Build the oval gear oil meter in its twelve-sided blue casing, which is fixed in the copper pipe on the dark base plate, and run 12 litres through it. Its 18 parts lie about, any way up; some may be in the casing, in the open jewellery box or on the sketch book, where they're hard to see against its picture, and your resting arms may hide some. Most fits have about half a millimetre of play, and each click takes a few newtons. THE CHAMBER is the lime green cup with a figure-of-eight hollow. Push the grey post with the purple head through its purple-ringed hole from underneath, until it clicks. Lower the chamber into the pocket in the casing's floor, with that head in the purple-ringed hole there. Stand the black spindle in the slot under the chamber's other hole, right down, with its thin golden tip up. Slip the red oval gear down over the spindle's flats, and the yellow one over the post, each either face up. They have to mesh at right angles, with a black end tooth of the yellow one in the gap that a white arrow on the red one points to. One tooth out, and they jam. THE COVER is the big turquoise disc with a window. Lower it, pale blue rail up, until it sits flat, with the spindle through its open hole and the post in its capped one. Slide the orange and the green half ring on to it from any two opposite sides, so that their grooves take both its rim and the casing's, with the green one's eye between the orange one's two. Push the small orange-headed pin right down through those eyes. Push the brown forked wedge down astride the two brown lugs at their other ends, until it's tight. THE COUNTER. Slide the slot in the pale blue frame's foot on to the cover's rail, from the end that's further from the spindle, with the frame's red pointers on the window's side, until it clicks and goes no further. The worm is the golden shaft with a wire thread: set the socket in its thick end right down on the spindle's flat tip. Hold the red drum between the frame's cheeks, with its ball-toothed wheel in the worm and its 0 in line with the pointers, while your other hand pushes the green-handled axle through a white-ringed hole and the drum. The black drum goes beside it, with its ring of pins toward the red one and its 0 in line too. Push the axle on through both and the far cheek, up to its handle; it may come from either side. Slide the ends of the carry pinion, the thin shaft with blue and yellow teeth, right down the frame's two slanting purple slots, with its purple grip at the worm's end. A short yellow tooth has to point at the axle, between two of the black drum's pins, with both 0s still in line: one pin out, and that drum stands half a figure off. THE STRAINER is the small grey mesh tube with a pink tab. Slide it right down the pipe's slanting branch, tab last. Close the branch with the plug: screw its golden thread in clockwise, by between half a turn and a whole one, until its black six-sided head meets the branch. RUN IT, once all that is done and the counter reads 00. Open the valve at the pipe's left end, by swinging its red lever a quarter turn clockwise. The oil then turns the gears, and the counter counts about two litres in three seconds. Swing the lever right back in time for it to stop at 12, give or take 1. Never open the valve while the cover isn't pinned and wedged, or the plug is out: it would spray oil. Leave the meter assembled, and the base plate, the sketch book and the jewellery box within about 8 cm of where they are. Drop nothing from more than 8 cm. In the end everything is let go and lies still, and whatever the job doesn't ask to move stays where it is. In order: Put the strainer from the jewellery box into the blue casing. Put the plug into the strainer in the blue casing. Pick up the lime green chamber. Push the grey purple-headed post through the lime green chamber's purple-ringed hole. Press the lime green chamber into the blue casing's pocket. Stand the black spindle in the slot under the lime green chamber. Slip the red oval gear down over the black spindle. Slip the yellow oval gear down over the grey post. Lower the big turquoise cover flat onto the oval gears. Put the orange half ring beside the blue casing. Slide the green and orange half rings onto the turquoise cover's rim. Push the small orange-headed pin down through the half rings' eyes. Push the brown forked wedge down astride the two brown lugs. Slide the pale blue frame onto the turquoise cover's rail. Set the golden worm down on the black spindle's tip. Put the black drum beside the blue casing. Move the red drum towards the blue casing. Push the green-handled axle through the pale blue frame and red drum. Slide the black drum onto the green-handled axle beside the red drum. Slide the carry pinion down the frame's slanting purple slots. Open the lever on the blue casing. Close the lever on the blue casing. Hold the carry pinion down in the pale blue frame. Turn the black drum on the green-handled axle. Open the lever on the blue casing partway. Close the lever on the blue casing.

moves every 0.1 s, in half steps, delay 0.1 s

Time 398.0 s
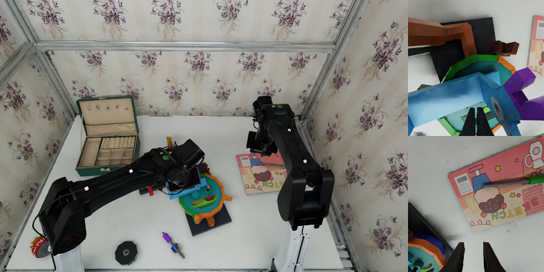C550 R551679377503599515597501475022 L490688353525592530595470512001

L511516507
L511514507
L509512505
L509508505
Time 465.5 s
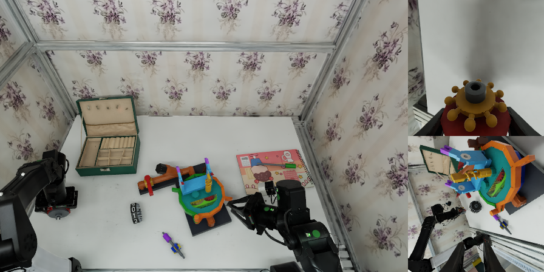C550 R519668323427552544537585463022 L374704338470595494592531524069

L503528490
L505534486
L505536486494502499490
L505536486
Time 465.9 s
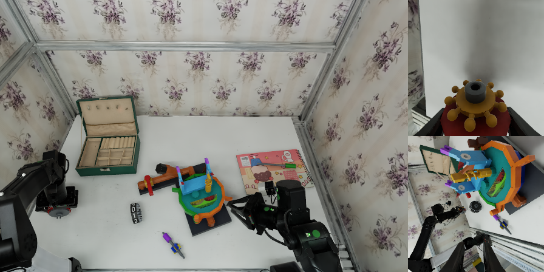C550 R519668323427552544537585463022 L373705339469595496592531525069

L505530486494502499490
L503524488
L503520488493500498490
L503520485493500498490
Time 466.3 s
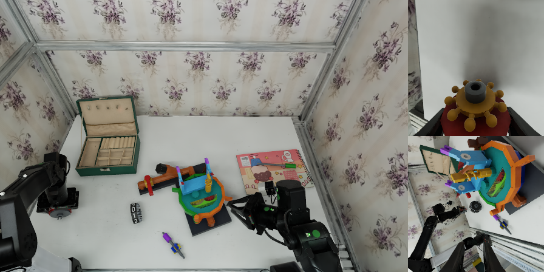C550 R519668323427552544537585463022 L373707339469595497592531525069

L505520483492500496490
L506518485493502498490
L504512492
L502506496
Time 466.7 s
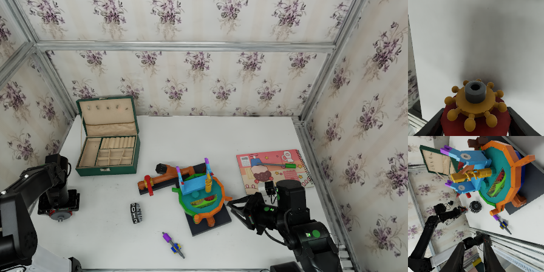C550 R519668323427552544537585463022 L373709337469595495592531524069

L500500500500500500490
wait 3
R512502519498506497500
R524504537492514493500
R537506560489520489500 L501500502500500500514
R546504571488524484500 L501500502500500500513
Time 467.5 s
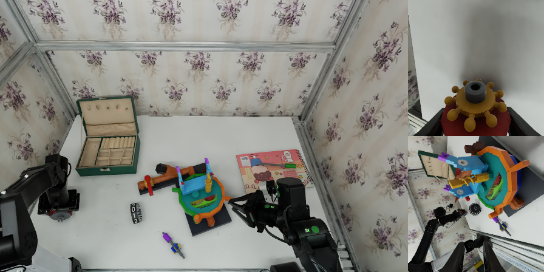C550 R521669326429554545537583458022 L373709337469595495592531524069

R549506569489524483500 L500500500500500500512
R555508566489524483520 L503488500
R557510567488524484520 L508476501
R558508564488524484511 L511466501
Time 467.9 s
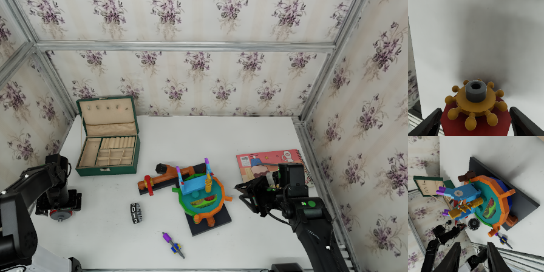C550 R528671338439563548536576446036 L374709337469595494592531524081

R559510563488524484500 L514454505
R563514560486524485500 L512444509
R563516557486524485500 L511442507506498501500
R566516558483524485500 L504440499511496494500
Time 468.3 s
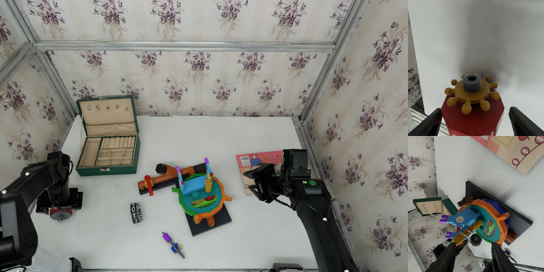C550 R537673349450570551532570436041 L375706338470595493592531522081

R567518557482524486500 L499440493515496486500
R568516554482524486500 L499442493516498482500
R569522550480524488500 L498444494520500477500
R571524546477524487500 L501448494522504473500
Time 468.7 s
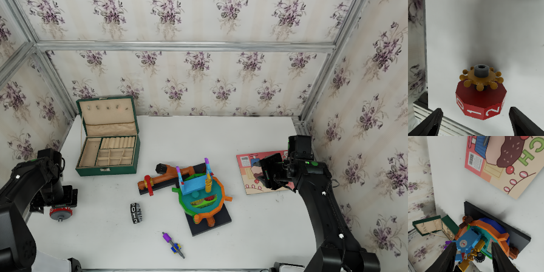C550 R547676359460577550528563427041 L374700336473596497593526526081

R569526543476524489500 L503450495522504470500
R570528541474526490500 L505454496524506469508
R571532538473526491500 L506456498527508469509
R571532536473526491500 L507462499527508469505
